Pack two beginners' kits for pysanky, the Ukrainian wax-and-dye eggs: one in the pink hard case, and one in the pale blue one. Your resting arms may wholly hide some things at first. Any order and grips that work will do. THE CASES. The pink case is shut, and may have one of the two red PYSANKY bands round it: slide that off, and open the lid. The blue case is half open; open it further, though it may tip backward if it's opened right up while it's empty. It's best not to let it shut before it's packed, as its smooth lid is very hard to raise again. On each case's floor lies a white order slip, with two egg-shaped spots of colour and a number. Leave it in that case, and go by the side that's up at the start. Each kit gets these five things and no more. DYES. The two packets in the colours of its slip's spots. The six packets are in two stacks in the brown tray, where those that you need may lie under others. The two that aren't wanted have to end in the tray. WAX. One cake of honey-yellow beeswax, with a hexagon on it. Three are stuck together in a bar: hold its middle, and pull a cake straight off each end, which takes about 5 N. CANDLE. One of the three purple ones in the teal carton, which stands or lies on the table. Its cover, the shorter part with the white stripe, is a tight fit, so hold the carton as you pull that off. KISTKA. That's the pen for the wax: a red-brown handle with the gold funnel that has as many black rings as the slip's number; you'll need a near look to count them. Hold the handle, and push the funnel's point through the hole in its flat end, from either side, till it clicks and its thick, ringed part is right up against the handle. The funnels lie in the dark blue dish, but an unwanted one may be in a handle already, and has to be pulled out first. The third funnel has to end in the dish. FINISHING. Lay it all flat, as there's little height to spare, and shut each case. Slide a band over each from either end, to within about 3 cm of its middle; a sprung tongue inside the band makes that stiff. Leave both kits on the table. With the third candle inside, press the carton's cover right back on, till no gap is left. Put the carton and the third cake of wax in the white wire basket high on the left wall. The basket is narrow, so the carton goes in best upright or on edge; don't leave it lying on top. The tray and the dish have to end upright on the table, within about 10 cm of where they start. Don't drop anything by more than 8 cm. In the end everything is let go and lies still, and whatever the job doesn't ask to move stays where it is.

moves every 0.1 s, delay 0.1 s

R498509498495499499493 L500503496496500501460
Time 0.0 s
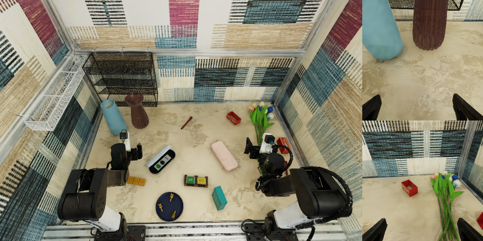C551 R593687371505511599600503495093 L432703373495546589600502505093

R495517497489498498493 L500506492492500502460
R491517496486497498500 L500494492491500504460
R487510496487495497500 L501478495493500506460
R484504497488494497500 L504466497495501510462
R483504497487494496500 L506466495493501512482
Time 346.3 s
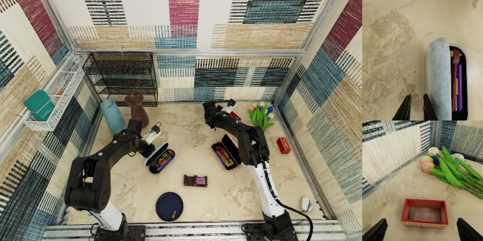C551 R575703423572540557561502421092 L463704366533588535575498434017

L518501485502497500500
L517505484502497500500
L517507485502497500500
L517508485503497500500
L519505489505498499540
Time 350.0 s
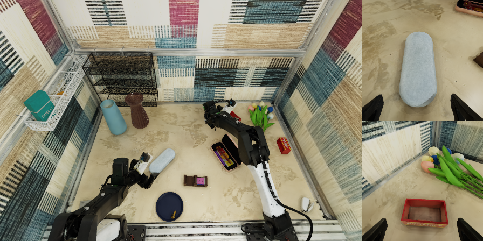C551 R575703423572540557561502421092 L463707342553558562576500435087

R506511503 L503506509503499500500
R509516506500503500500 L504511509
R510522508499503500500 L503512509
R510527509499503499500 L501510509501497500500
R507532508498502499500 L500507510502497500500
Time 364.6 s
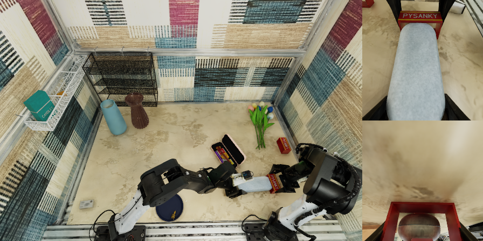C551 R607715325459591498508501400078 L573716324583555506508500400066

R487500491496500506490 L525477499503501492490
R485500490496501507490 L529475500503501492490
R485499490496501507490 L533475501503501492490
R486499490496501506490 L535474502503500492490
R488500491496500505490 L535474502504500492490
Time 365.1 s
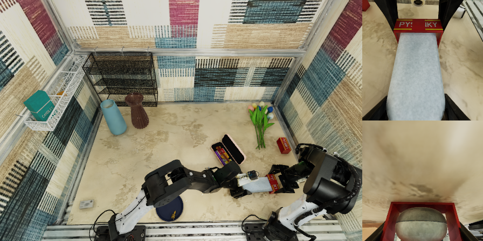C551 R606715324457590498508501400078 L579716324583555505507500400066

R488500491496501505490 L533475502504500492490
R489500491496500504490 L528476501504500492490
R490500492496500504490 L525476502504500491490
R491500492496500503490 L523476502504500491490
R491500492496500503490 L523476502504500491490
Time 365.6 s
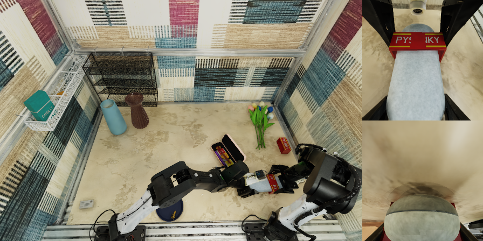C551 R605715324456590497508501400078 L586715324583556505506500400066

R491500492496500503490 L523475502504500491490
R492500492496500503490 L521475502504500491490
R492500492496500503490 L521474502504500490490
R492500493496500503490 L522474501504500490490
R493500493496500503490 L520474501504500490490
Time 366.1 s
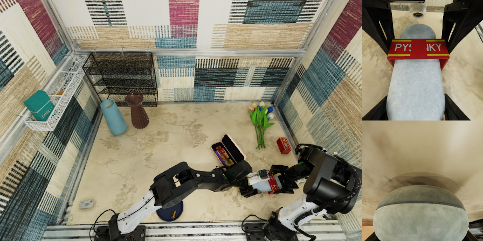C551 R605715324455589497508501400078 L589715324583556505506499400066

R493500493496500503490 L518474501504500490490
R493500493496500503490 L516474501504500490490
R493500493496501502490 L516474500504500490490
R493500493496501503490 L516474500504500490490
R493500493496500503490 L515475501504500490490
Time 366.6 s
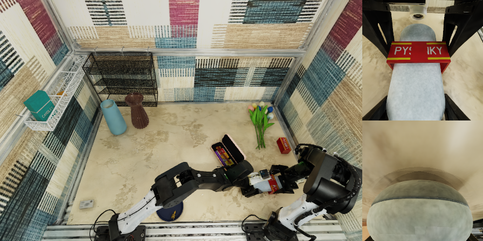C551 R604715324455589497508501400078 L590715325583556505507500400066

R493500493496500503490 L514475501504500490490
R493500493496500503490 L513475501504501491490
R493500493496500503490 L512476501504501491490
R493500493496501503490 L511476501504501491490
R493500493496501503490 L510476501504501491490
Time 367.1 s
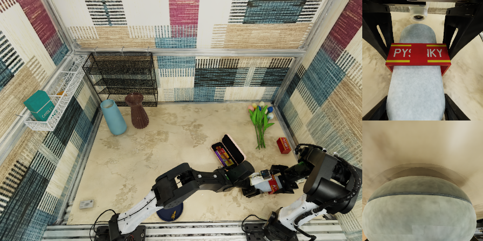C551 R604715324455589497508501400078 L591715324583555506508500400066

R493500493496501503490 L510477502504501491490
R493500493496500502490 L510477502504501491490
R493500493496500502490 L509478502504501492490
R497500497498500501490 L504490502502501496490
R500500501500500500490 L499502502500500501490
L499501502
L499501502
R500500501500500500515 L499501502500500500520
R500500501500500500515 L499501502500500500520
R501499502501500499511 L494510501499499504514
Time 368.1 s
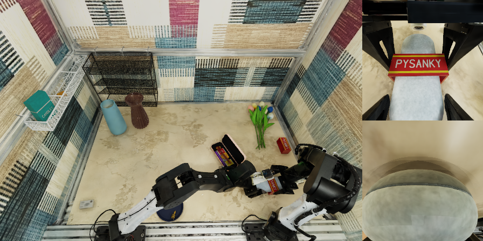C551 R604715323454589496508499400086 L595708324588547507507502400077

R502498504 L477543500495498516500
R502497502502500499500 L470563500492497522500
R501497501501500499500 L471564499492497522500
R501491498500500500500 L472553498492498521500
R500486496499500501500 L475537499493498518500
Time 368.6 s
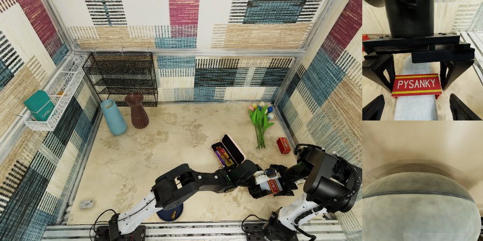C551 R603715323454589495509499400092 L596706323590543506505504400084

R508475500499502498500 L471521498495499518500
R517466507501503494500 L466509495496500518500
R523464518504503487500 L466488496498502516508
R525467523505503482500 L470472497501504513508
R520476520503503483500 L475475498501505512500
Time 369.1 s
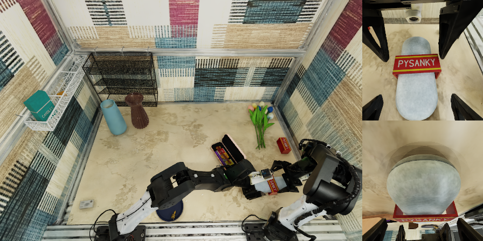C551 R607707325458590495507498400092 L589706323585552506505503400090

R519480523503503482500 L465487500500506513500
R520482525504504480500 L456499502498508515500
R521482527505504480500 L452505503497508515500
R522483529507504479500 L447510503496508515500
R524484531508504478500 L445513500496509514500
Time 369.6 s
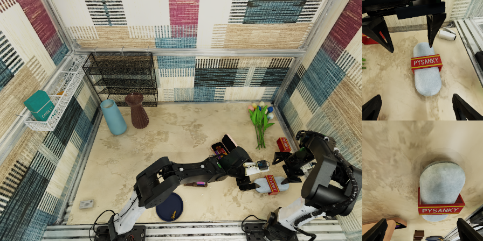C551 R611702332474597496507498400092 L580693328584554505499510400092

R524484532508504477500 L443516497495510513500
R522485527508504481500 L456516493495509512500
R523486527509504481500 L457515494494509511500
R523487527509504481500 L454515493494509511500
R523486531509504479500 L446517493493510512500
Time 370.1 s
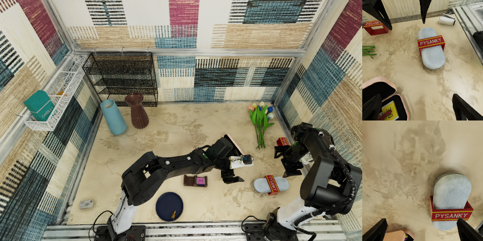C551 R614700339493600498506498400092 L565693333581558500492512401092

R521486529509503482500 L454515493493508511500
R522487529509504482500 L454513493493508510500
R522489529509504481500 L452514490492509510500
R522490532509504479500 L446516489491510511500
R520490529508504482500 L455514489491508510500
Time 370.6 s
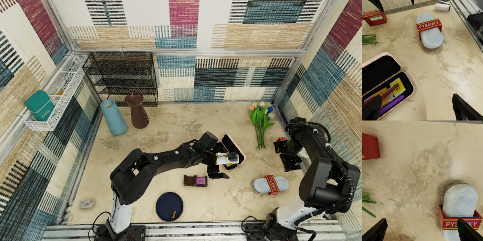C551 R618698345510599502506501400092 L550694338579562496485513402092

R522490530508504482500 L454512489491508509500
R523489531509504481500 L452512487490509509500
R523489534509504479500 L446512487490510509500
R520489530509504482500 L455511486489508509500
R521489531509504482500 L455511485489508508500
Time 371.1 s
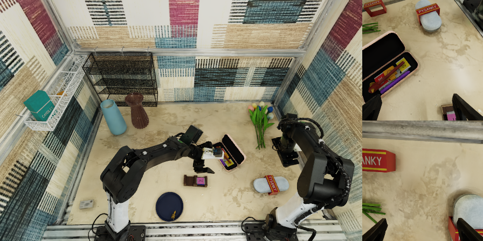C551 R621699351527596503506502400092 L536694344576564494480515403092

R522488532510504481500 L454510483489509507500
R523488537510503479500 L449508484489510506500
R520488532510503483500 L458507483488508506500
R520489533510503483500 L458506482488507504500
R521490534510504483500 L458504482488507503500
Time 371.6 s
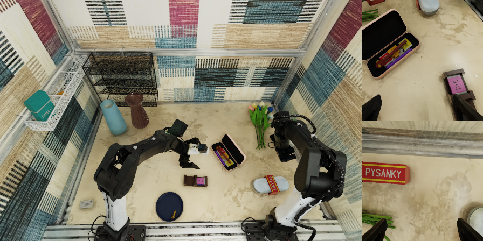C551 R624699358542591506507503400092 L521696349574567491474515405092

R521491539509503482500 L454503484488507502500
R518490533509503485500 L462502484487505502500
R517490531509503486500 L463501483487505500500
R518489530509503486500 L463501484487505499500
R518491533509503486500 L461501485486505498500
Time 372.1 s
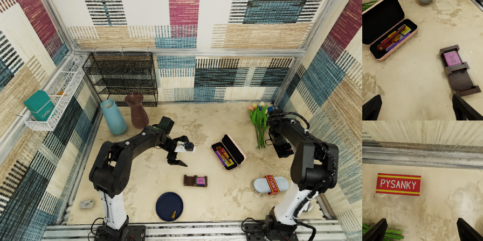C551 R627701365553585507507503400092 L507697353574567489471517406092

R517493532509503487500 L456503490486503497500
R516492530508503488500 L459506487484503496500
R514490526508503489500 L469508482482503496500
R513488523508503490500 L474508479482503496500
R511488519508502492500 L480504479482502496500
